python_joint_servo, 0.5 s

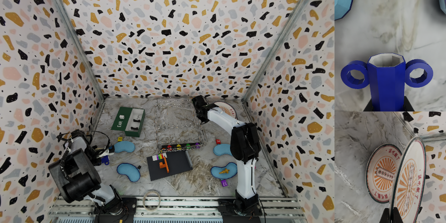R joints 22 124 101 -44 49 -16, 498 -238 137, 53 -60 -60, 20 -60 77, 5. L joints 36 90 53 -54 3 101, 203 443 51, 4 -6 -100, -90 -43 -1, 28. Camera -110 67 870, 64 -1 -77, 1 -100 2
right.servo_j([0.389, 2.161, 1.754, -0.769, 0.848, -0.272])
right.gripper.move(0.005)
left.servo_j([0.628, 1.563, 0.918, -0.947, 0.046, 1.759])
left.gripper.move(0.028)

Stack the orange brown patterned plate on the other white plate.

right.servo_j([0.313, 2.194, 1.606, -0.557, 0.944, -0.385])
right.gripper.move(0.000)
left.servo_j([0.628, 1.564, 0.922, -0.958, 0.061, 1.764])
left.gripper.move(0.016)
